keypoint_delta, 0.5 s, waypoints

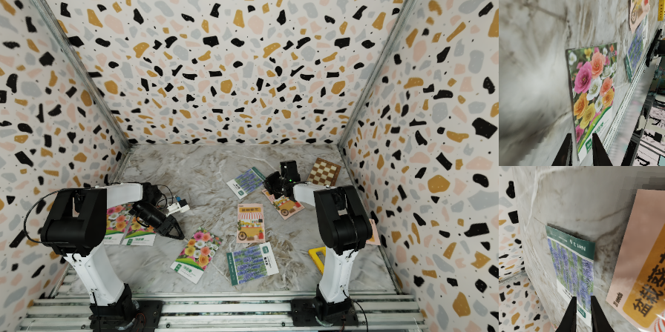R 84 756 525, -48 68 55, 40 73 -55, 14. L -246 760 288, 69 65 -33, 56 -76 -33, 18. Camera 797, 1 77 64, 100 -1 0

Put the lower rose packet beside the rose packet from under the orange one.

R508470499496486511499497509 L501504491502488490498497489
